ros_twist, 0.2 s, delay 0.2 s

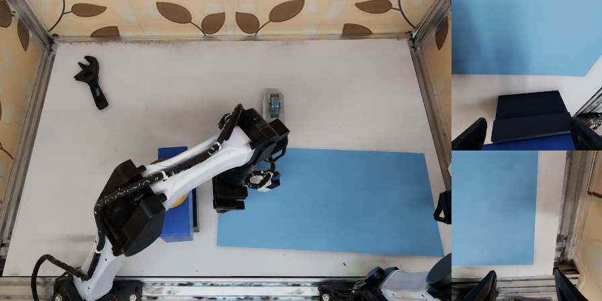R 166 -490 96, -1 0 -100, -4 -100 0, 60. L 227 24 87, -13 29 -95, -99 -8 11, 85. Camera -2 -1 857, 40 1 -92, 0 -100 -1

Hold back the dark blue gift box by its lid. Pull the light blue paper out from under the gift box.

right_twist: {linear: {x: 0.000, y: 0.000, z: 0.000}, angular: {x: 0.00, y: 0.00, z: 0.00}}
right_gripper: {position: 0.060}
left_twist: {linear: {x: -0.002, y: 0.001, z: -0.001}, angular: {x: 0.00, y: 0.00, z: 0.00}}
left_gripper: {position: 0.084}
